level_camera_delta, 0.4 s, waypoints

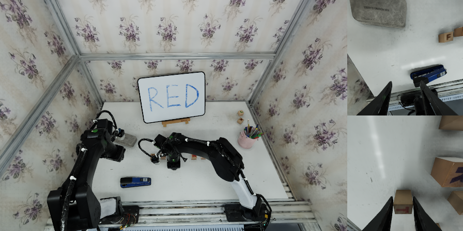R 8 852 366, 2 100 -1, -2 1 100, 35. L -273 734 358, 3 99 16, 97 1 -24, 53. Camera 875, 1 76 65, 100 -1 0

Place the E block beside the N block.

R509447505505512508512 L500500500500500500501
